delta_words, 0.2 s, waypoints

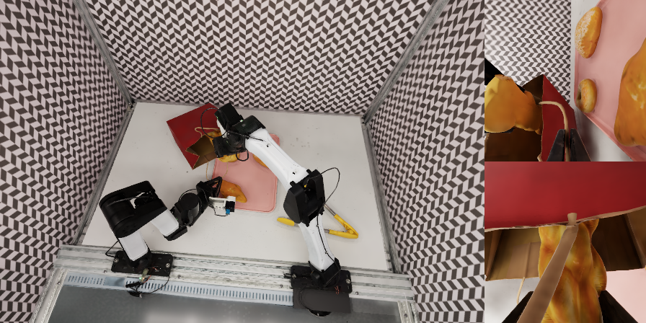R -57 799 520, -32 90 29, 90 20 38, 58. L -78 869 433, 52 15 84, 1 98 -18, 4. Camera 975, 1 86 51, 100 -1 0

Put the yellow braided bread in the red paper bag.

R right 4 down 7 away 12 tipright 1 close 28 L right 0 close 3
